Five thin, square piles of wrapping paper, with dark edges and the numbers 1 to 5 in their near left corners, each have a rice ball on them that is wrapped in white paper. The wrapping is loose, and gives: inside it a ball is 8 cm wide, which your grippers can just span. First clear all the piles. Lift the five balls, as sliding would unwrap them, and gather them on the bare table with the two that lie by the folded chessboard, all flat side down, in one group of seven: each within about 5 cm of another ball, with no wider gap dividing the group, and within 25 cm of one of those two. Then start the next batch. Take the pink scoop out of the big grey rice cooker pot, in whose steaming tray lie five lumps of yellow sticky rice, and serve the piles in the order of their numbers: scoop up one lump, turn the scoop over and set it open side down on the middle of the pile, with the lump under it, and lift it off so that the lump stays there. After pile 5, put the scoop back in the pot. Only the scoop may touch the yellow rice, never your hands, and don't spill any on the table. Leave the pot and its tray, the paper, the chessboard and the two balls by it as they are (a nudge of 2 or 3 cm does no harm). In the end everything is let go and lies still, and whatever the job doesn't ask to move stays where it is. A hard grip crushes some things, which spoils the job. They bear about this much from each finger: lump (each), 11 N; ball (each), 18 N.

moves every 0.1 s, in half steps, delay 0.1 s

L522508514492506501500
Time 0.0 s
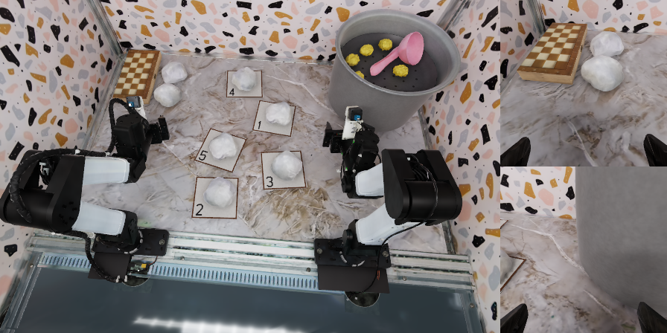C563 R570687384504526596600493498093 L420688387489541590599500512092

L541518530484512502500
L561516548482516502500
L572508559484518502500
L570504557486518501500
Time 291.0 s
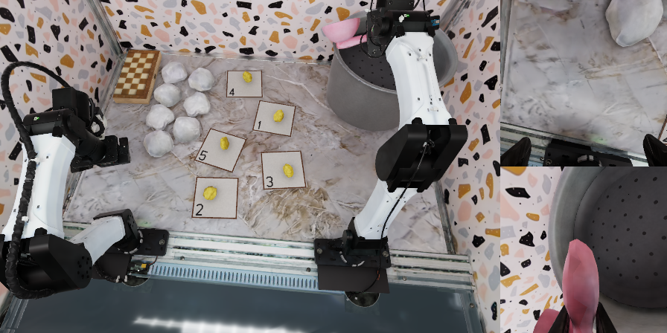C563 R585635415531565569513569429022 L408672342495597523598500520091

R543538528501512530490
R557546530501514530490
R560552534503514530490
R554548539505512530490
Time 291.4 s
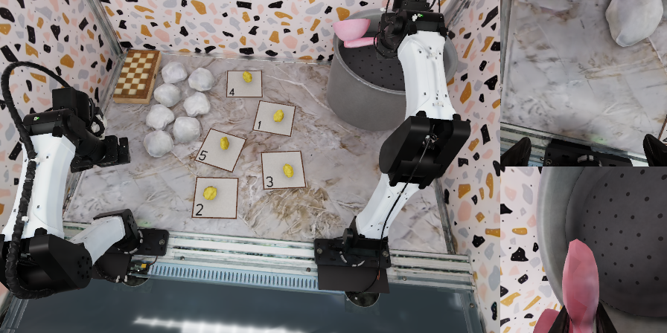C563 R592641416526569567497570429022 L408672342495597523598500520091

R559556542504514524490
R559560542506512519490
R559564544506512516490
R549576543505508510490
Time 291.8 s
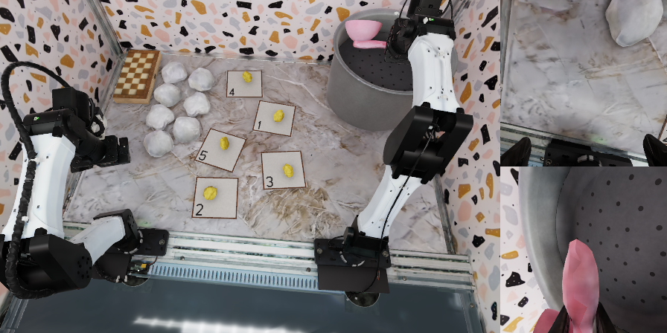C563 R602648420522571566483570431022 L408672342495597523598500520091

R539592542503506506490
R522582534
R513574533500500502490
R513562529
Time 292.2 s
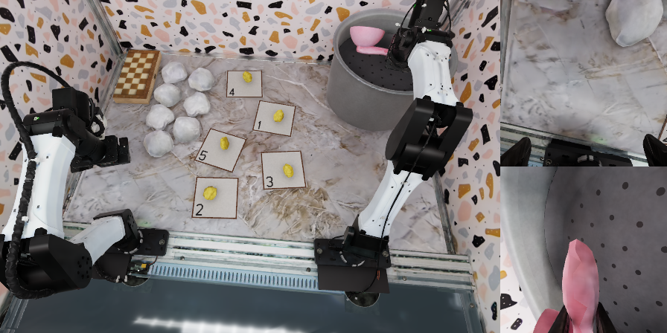C563 R606658423522572566478569432022 L408672342495597523598500520091

R515560527500500500490
R514562523
R514554519
R513552511494502501490
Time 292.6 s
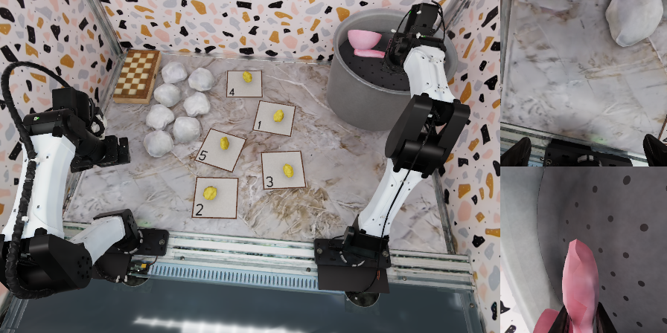C563 R606663426521571567478570432022 L408672342495597523598500520091

R513548509
R511550507494502501490
R511554505492502501490
R510554503492502501490
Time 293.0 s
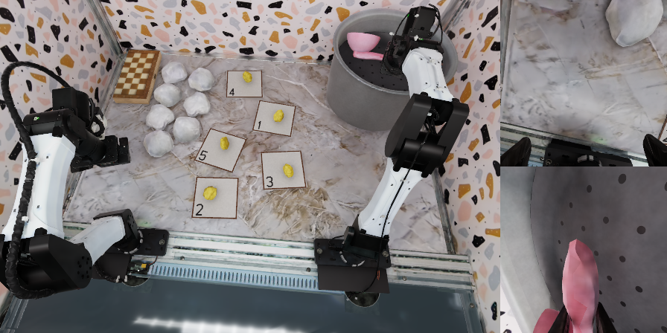C563 R606665426521572566477570432022 L408672342495597523598500520091

R510554503492500501490
R510550503492500501490
R511544505494500501490
R511538505
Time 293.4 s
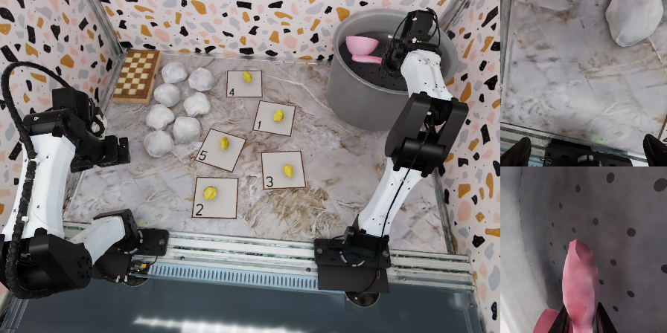C563 R606668425521573565477569431022 L408672342495597523598500520091

R511538505
R511536505
R511534505
R508532503
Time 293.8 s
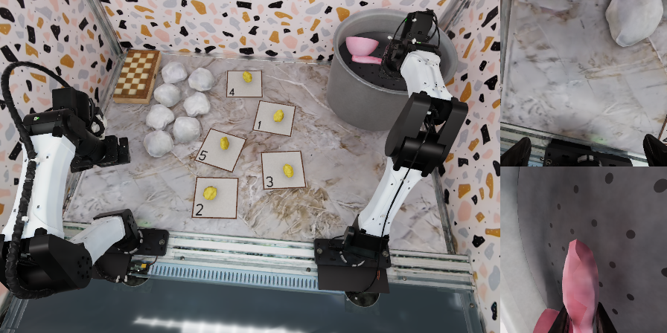C563 R607669426521573565477568431022 L408672342495597523598500520091

R506522501
R502508502
hold
R500498502498500498514
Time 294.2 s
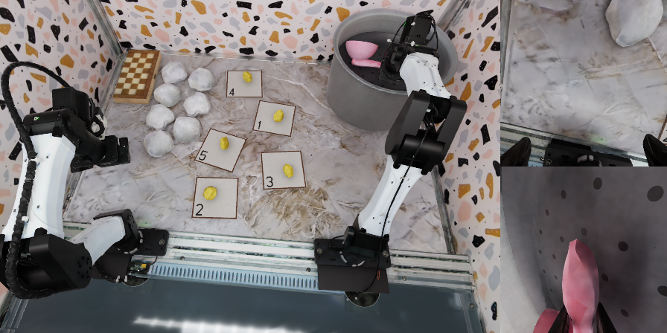C563 R608673426521574564476567430022 L408672342495597523598500520091

R500498502498500498508
R501494506498500498513
R503486508500500498506
R503484506500502498505
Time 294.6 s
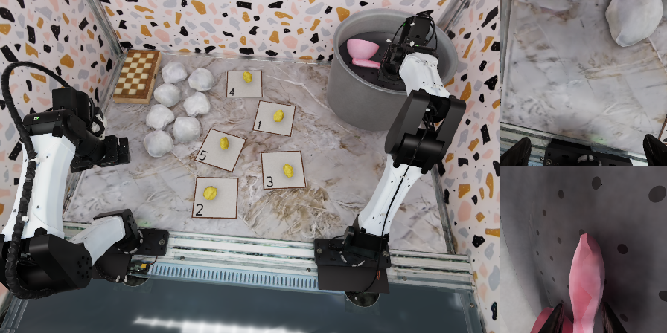C563 R608674427521574564477567429034 L408672342495597523598500520091

R500490500
R500494498
R500496496
R494488481494502501500
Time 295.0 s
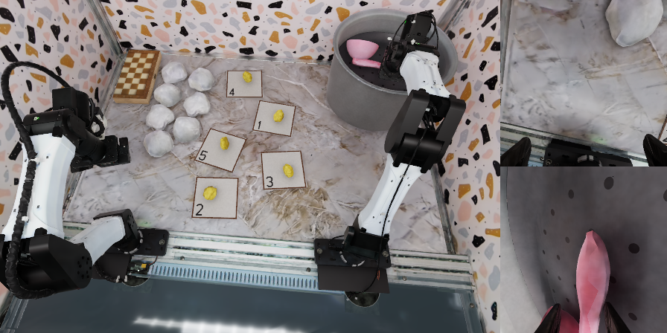C563 R608672427521574564477567430037 L408672342495597523598500520091

R488482463492502501500
R484462443486502503500
R481440430484502504500
R483394437490502503500
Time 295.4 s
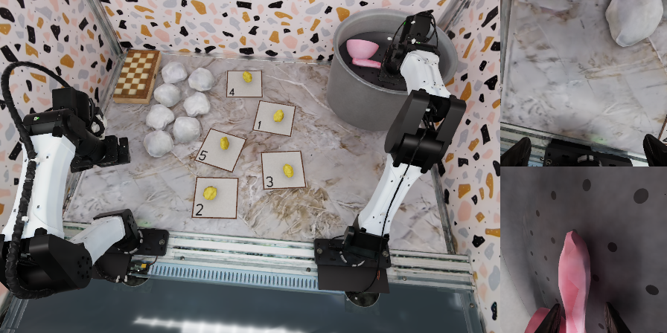C563 R607674423520579559476562425037 L408672342495597523598500520091

R487356453
R496334482512502497500
R500342496519502494500
R499408492510502497500
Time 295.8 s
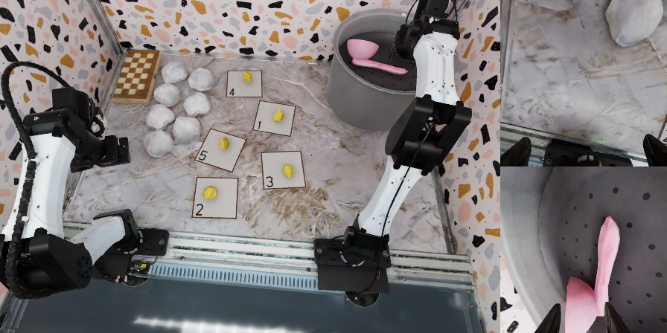C563 R607652421520576562476565428037 L408672342495597523598500520091

R497470486
R497516486490502503500
R497526488488502503500
R497518492492502501500
